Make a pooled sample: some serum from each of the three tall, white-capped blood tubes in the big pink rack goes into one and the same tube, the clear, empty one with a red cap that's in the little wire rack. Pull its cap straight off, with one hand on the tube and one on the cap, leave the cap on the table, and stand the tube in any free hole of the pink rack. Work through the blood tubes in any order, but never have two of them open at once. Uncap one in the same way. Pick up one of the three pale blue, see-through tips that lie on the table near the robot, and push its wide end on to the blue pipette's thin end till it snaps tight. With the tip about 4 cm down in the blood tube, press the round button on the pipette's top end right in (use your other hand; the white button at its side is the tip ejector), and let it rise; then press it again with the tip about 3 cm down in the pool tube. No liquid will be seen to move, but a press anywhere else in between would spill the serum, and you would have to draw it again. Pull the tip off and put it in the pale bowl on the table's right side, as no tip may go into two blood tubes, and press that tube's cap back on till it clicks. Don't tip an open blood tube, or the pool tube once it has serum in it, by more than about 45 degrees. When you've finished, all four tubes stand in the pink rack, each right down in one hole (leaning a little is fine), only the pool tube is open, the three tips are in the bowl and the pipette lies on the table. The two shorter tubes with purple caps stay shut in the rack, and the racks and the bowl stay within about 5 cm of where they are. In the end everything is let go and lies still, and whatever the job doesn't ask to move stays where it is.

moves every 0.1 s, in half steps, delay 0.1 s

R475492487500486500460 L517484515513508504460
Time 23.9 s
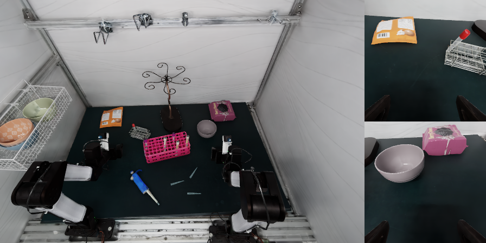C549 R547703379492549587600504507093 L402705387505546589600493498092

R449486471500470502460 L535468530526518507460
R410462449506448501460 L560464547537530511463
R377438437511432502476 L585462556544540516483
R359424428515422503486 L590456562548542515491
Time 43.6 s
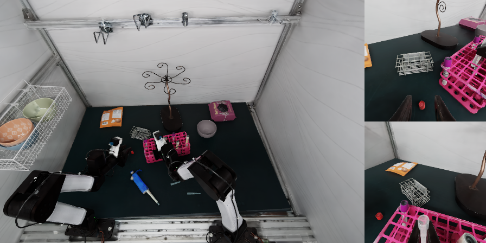C549 R459691382447522582584500554010 L426694377540529587590501457033

R507520493 L500486488488502502500
R507514493 L499492496492500502500
R507516493 L500490502
R507516493 L501484506
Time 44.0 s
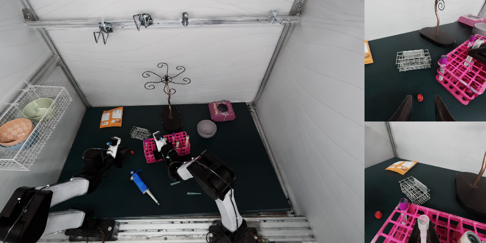C549 R459692382447522582584500554010 L425693374540535585590500457033

R507516493 L500478508
R505512495 L500474510506500499500
R502506498 L500474510508500498500
L501478506506500499500
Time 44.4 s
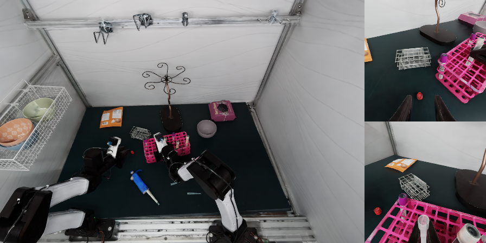C549 R460694382447524582584500554010 L425693374540536584590500457033

L500488502
L500494502
hold
hold
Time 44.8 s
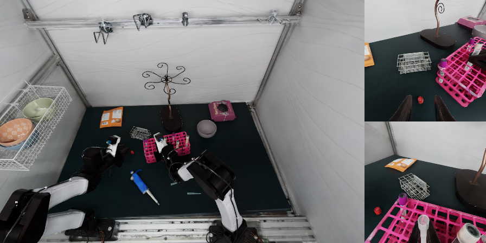C549 R460694382447524582584500554010 L425690374540534585590500457033

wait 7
R500500500500500500517 L521496482498520500495
R500500500500500500517 L539488462496540499495
R500502500500500498514 L558462443499560496500
R500504500 L566438434505574495500
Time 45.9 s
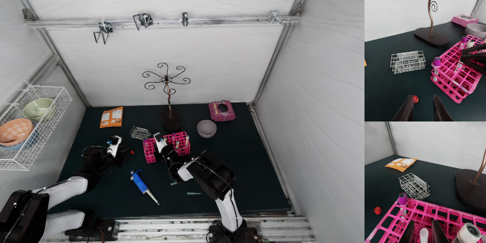C549 R460694381447524582584500554025 L428690372548535580586498449029

R504486497 L574428424507582495500
R505468495 L577432417505586495500
R520456467500498498500 L578440411503588495500
R534440438498496500500 L576440409503588493500
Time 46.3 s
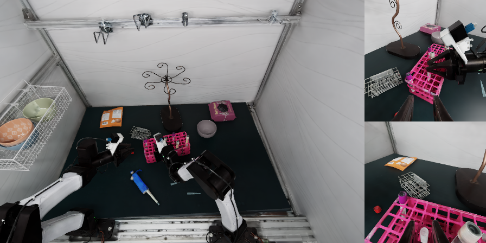C549 R460695381448526581584500554025 L439677366575529560562499422029

R556438425495490503500 L569446415503580493500
R568446431489486504500 L562454420501574494500
R600472462479484506500 L549468431499560496500
R630496488469484508500 L538476444497546496500
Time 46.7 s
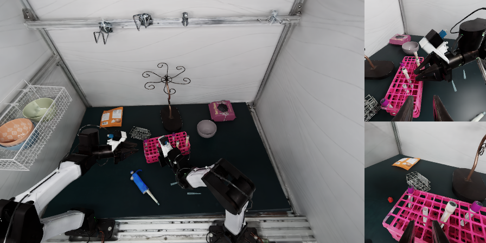C549 R466687371445526579582501557025 L448667359591526533534501406029

R633508502467484507500 L522490457497530496500
R611512496467482509500 L512500467495520497500
R570508484475480507500 L505504476496512499500
R544506477479480506500 L505502483498510498500
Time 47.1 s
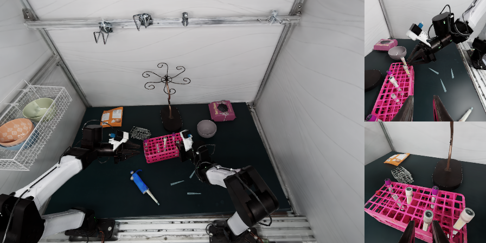C549 R492686375443534575582513556025 L453663354595525518518501402029

R520504476487482505500 L503500485500508498500
R506498478492486502500 L503500485500508498500
R500494482496490501500 L504500489500506498500
R501492485498494500500 L502500491
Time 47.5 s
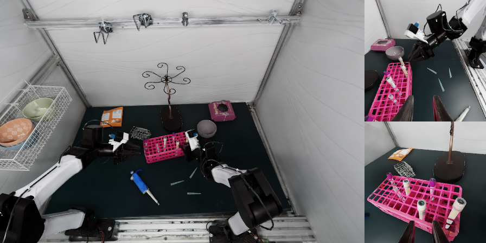C549 R495687373438538569578520559025 L453663353596525515516501401029

R504488489 L501500496
R504486491
R505488493
R503496495
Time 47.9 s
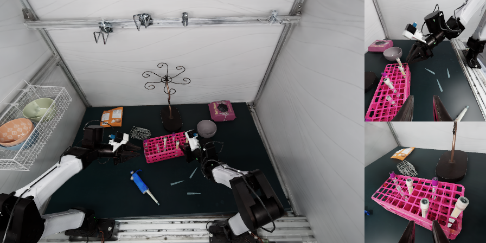C549 R495686372437538568577520560025 L453663352596524514514501401029

R503504495
R502506498
hold
hold
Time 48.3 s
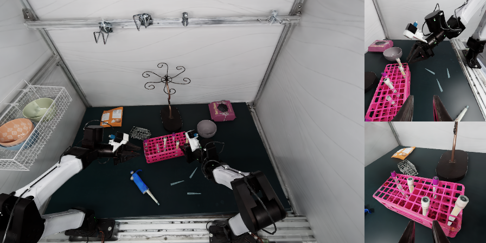C549 R495686371437539567577520561025 L453663352596524514514501401029

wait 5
R491506516504500499500
R480512531
R467522541
R459526551
R456514547506502501500
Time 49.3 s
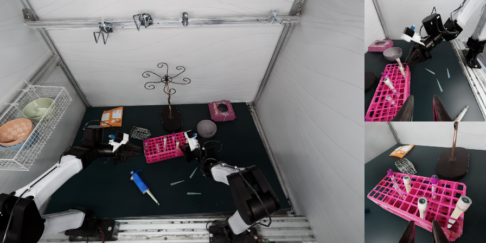C549 R494690374437540566577520561025 L453663352596524514514501401029

R460504543507502503500
R472494532507502503500
R482492522505502503500
R487494515
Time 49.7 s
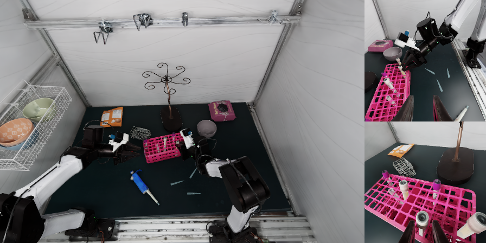C549 R490692378437540566577519561025 L453663352596524514514501401029

R488496513
R488498513
R488498513
R489498508
